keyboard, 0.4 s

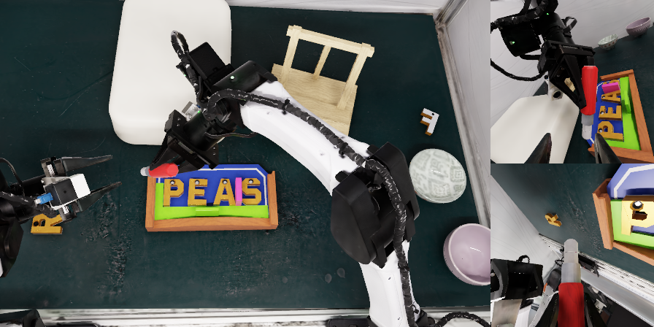R -96 707 282, -68 62 -39, 73 59 -34, 23. L -178 683 262, 90 13 43, 32 48 -82, 43. Camera 860, 6 92 38, 100 -7 0

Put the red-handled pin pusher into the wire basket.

R> a1 r3 s2 i2 q3 j3 x23 L> d1 w5 i1 e3
